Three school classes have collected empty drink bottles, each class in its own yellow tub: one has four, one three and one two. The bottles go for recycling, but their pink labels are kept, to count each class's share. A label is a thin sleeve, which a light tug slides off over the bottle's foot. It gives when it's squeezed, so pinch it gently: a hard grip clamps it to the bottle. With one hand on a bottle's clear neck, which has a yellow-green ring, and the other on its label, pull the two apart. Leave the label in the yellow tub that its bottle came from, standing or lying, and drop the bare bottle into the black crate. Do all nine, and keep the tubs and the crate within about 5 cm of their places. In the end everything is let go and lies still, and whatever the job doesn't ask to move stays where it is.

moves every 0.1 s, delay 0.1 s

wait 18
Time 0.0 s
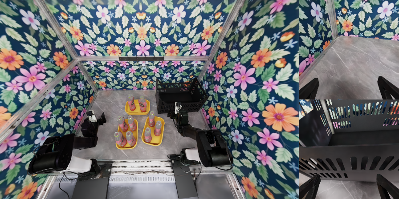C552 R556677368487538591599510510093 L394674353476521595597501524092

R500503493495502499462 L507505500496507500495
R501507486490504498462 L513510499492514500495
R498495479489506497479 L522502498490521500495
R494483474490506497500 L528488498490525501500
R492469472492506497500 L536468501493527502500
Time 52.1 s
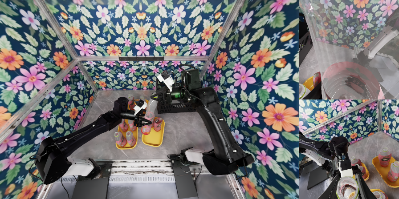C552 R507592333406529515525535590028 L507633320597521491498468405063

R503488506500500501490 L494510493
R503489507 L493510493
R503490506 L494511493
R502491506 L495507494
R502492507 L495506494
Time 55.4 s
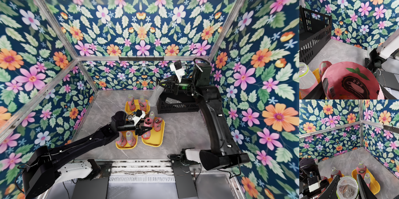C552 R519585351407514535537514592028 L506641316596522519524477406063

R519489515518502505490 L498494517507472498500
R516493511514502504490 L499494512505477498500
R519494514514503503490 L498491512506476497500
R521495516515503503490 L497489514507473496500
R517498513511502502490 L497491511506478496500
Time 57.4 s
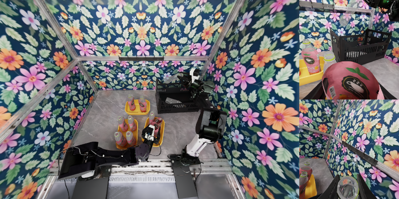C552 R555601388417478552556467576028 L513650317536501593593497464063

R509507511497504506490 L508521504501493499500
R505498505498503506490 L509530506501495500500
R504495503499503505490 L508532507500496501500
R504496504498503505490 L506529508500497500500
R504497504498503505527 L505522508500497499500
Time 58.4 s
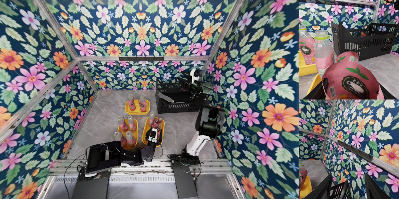C552 R558603392421475556561472574054 L517666319532501595595498468063

R499503500 L503514506
R499503500 L504515506
R499502499 L504513506
L503510505
L503508504
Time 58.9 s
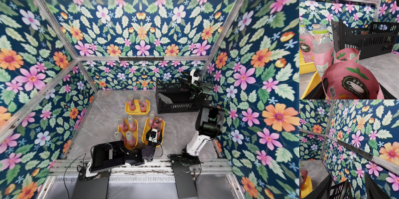C552 R558604393421475556561473574054 L517669320531501595595498469063

R499498498 L503507504
R499498498 L503508503
R499498498 L503508503
R499498498 L502508503
R499498498 L500505502
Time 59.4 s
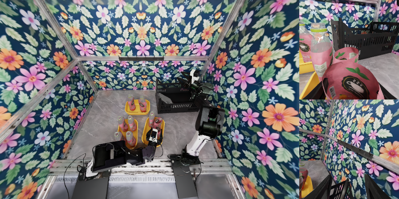C552 R558605393421475556561474574054 L518670321531501595595498469063

R499498498 L499502502
R499498498
R499499498
hold
hold
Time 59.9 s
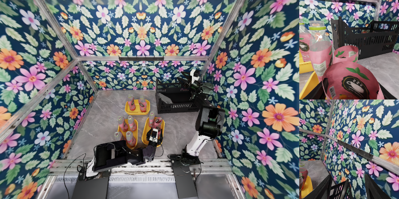C552 R558604392421475556561473574054 L518671321531501595595498469063

hold
hold
R491509498497499497500 L500501500500500501516
R482518496493498494500 L500500500500500501516
R473523489491496492500 L496497493500499501510
R466525484490495492500 L493494487500498502500
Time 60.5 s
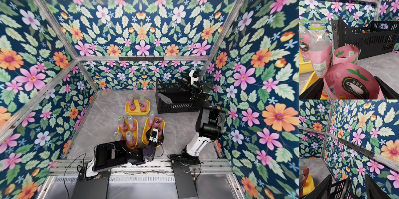C552 R556606391420479557561473575054 L518671321530501595595498470077

R466526483491494492500 L491492484
R467528482490494492500 L492488478499501502508
R469530481490494492500 L492483474499503501508
R470529481490493493500 L493481475498504500500
R470529478491492492500 L495484477497508501500
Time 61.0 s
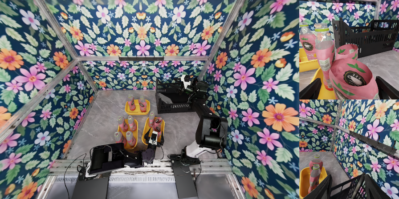C552 R544613382415492552552474581054 L516669316530502595595501470085

R470530476491491492500 L496490479495512503500
R473529476491492493500 L497494482495513503500
R474530474491491492500 L498491480493518504500
R474531472490489492500 L498489478492522505500
R478528476491490493500 L498491479492520504500
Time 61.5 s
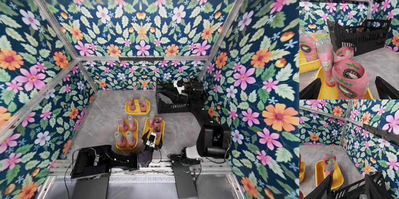C552 R533620373411504545543476587054 L514664310540507591591502460085

R478530473490488493500 L497486482491522504500
R478531469490487492500 L495487484489525506500
R477531465490485491500 L490482488488528507500
R478527463490484491500 L488476492487529506500
R482523465491483492500 L490478495486531506500
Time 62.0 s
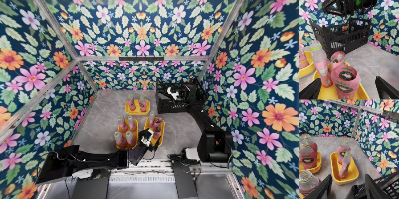C552 R526631362408519533530481594054 L511652308561516577578499438085

R484521466491483492500 L492481494485533507500
R486523467490483492500 L495477495486534505500
R488527467488482492500 L496469494486534502500
R491528467486482491500 L496466493488534501500
R493528467485482490500 L495464493489534501500
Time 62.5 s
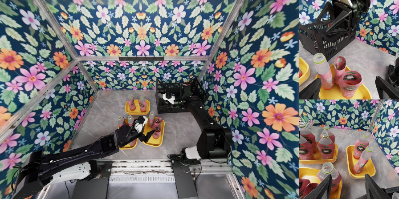C552 R521638352407533514510486599054 L505641315579529554558490419085

R493524474486484491500 L493464494490534500500
R494521481487486493500 L491464495491534499500
R495513488490491496500 L491470498492531499500
R497508491492494499500 L491475500492528499500
R497503493494497500500 L493478498494524499500
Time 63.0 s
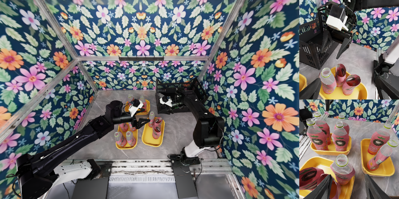C552 R520646346410543496493495600054 L500626325591532527534481408085

R497501495494498501500 L492479500495522498500
R496501497494498501500 L492481501497520497500
R496500497494498501500 L491482502497518496500
R497500499495499501500 L493485500497516496500
R498500499496500501500 L496488493498514497500
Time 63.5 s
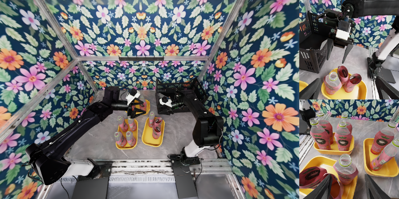C552 R520646344410544493491497600054 L496619334594532510519477405085

L497490492498513497500
L497491492499511497500
L496491495499510496500
L496493496499509496500
L496492496499509496500
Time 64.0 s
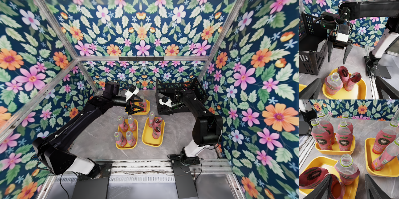C552 R519647344410544492491500600054 L494618337595531502510475404085

L497492496499509496500
L497491496499509496500
L498491494499508497500
L499492491498507497500
L499493488498506497500
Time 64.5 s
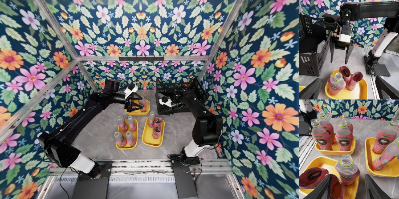C552 R519646344410544492491500600054 L493617340595530498506476403085

L500493488498505497500
L500493489498505497500
L500493489498505497500
L500494491499504498500
L500494493500503498500
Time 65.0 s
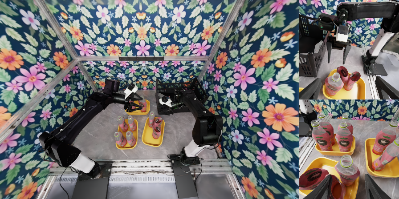C552 R519646344410543492491501600054 L493617338596529495503474403085

L499495496
L499496498
L499497499
L499497500
L499498500
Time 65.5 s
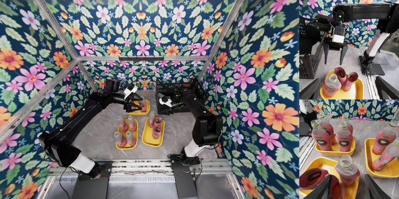C552 R519646344410543492491500600054 L493616337596527492500473404085

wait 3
R493504504502501501500
R487507507503502501500
R478514504503502501500
R472518500502503501500
R473516497502502501500
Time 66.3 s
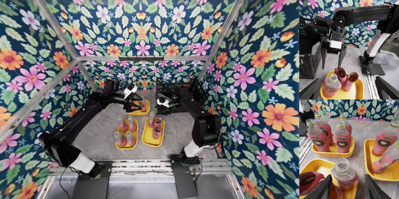C552 R514650345410542492491500600054 L493616337596527492500474404085

R476513498503502500500
R483509500503503500500
R489509499503503499500
R493507499503502498500
R495507499503502497500
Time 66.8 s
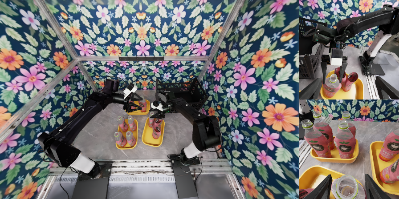C552 R505655342409540489489503599054 L493616337596527493500474403085

R498506499503502497460
R502506500503502497460
R504505501503503497465
R505505501503503496474
R505505501503503496474
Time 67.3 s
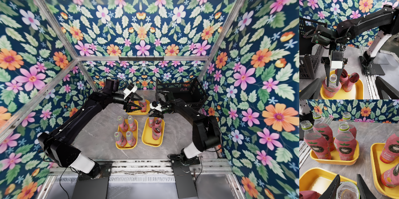C552 R503656341409539489489502599027 L493616337596527493500474403085

R505505500503502496474
R505504501503502496490
R504504502502502497490
R504500499500501497490
R504495496497501497490
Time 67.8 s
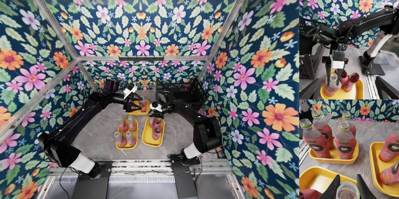C552 R504656341409541491490500599027 L493616337596527493500474403085

R503482494495500497490
R503470493494500498490
R501456496496500500490
R500448496
R500454496
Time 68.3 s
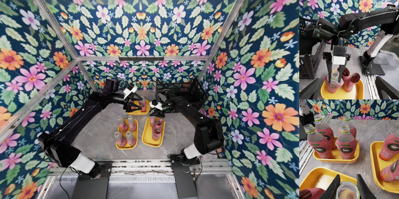C552 R504647340411544491491503600027 L493616337596527493500474403085

R499454498499501503490
R498454501499502505490
R498461501499502505490
R498455502499504509490
R499452502497506512490
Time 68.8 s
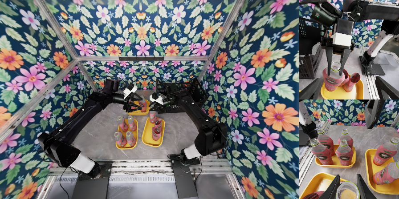C552 R504634342410543494494502600027 L493616337596527493500474403085

R499451503497506514490
R500444503496507515490
R502440501493508515490
R503445500493507514490
R506443499490509513490
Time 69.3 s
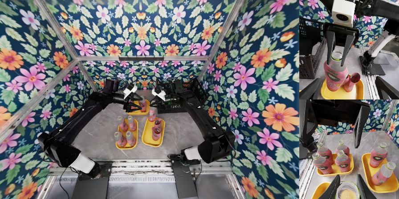C552 R505623343406535504507508599027 L493616337596527493500474403085

R508442498488510511490
R507447499487512510490
R506453498487513509490
R501469497489513508490 L514502504501498499500
R497479500492513507490 L526502507502496499500
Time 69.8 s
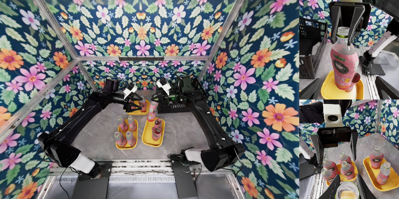C552 R508608343405528515522526594027 L493616337596527493501474403085

R494491500495509505490 L538507505501496499500
R492499499497505504490 L546513500
R493498500500502503490 L538516502
R495495501502501503490 L532520503497499500500
R496489502504500503490 L528525503495501502500
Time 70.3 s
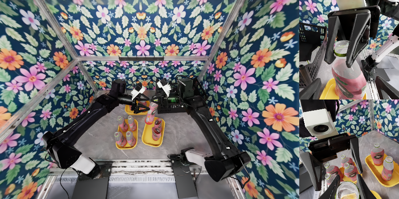C552 R507609341406528522531536588027 L505615335596526495501478403085

R496488501505499503490 L521524502495501502495
R497488500505499502490 L515520502496501502495
R497489500505499502490 L509513503498500501492
R497490500505499502490 L507511503499500500492
R498491500504499502490 L507511503499500500492
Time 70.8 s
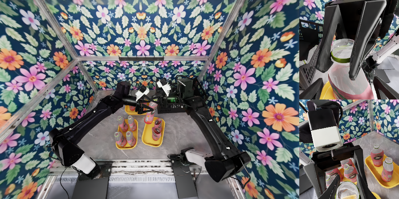C552 R507608342406526523531535588027 L509618335596527494501475403077

R499494500503499501490 L507511503499500500492
R500496500 L506511502498500501492
R500498499 L505510502498500501492
R500498499 L502506501499500501492
R500498499 L500502501500500500492
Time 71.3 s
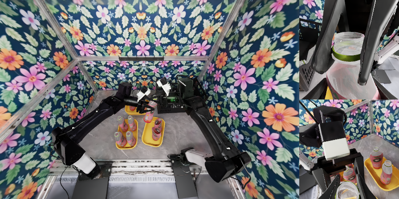C552 R506607342406525523531533589027 L511620336596527494501474403064

R500498499 L500502501500500500492
R500498499 L500502500500500500495
R500498499 L500502500499500500495
R500498499 L499502500499500501506
R500497499
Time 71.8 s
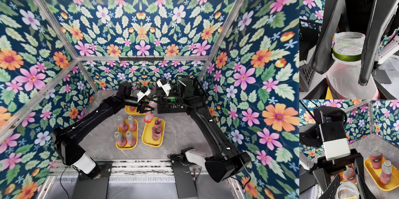C552 R506607342406525524531532589027 L511620336596527494501474403063

R500498499
R500498499
R500498499 L499502500
R499498499 L499501500
R499498499 L498501500
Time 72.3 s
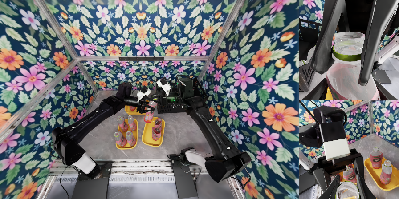C552 R506607342406525523531532589027 L511620336596527494501474403063

R500498499
R501497498499499501490 L498503500500500500500
R501496498498499500490 L498504499501500500500
R503490498 L497510498
R504484499498498500490 L496515497502500499500
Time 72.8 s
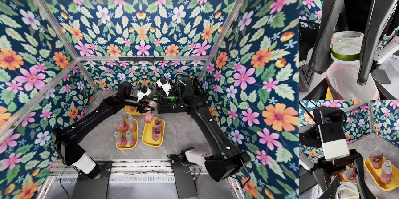C552 R506606342406526523531533589027 L511620336596526493500475403063

R506477499 L494522496
R506479499497497500490 L493517495503499498500
R503485498495496500490 L493506495506499496500
R503486498494496500490 L493502495507499496500
R504488501494497500490 L494500495507500495500
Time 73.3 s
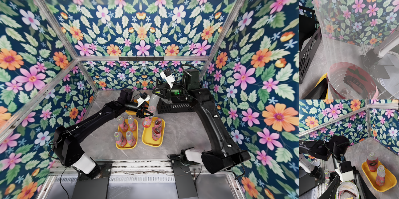C552 R510594345406524526532530590027 L509634333595530491501469405063

R504490503494497500490 L494498495508500495500
R503498502493498499490 L495493496508500494500
R503502503493499499490 L495490496508500494500
R504505506493501498490 L495486497509500494500
R505506510494502497490 L495484497508500494500
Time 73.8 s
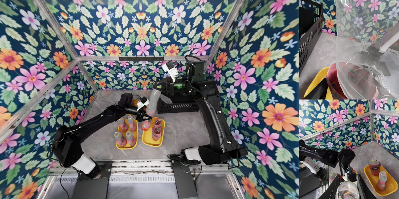C552 R510584344405521521527530591027 L507642332594532491502467406063

R505508511495502497490 L495483497508500494500
R504512510495502497490 L496481497508500494500
R504513510495502497490 L496481497508500494500
R504511511495502497490 L496481498508500494500
R504509511496503497490 L495483497508500494500
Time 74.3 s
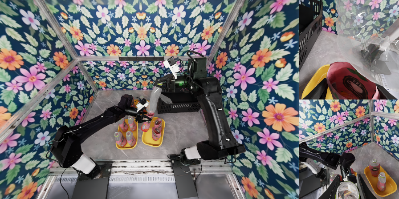C552 R511581345405521521527530592027 L506644331594532491502467406063

R504510511495503497490 L496483498508500494500
R503514510495503497490 L496481498508500494500
R503515510495503497490 L497477499509500493500
R502518510494503497490 L497477499509500493500
R502518510494503497490 L497477499508500494500
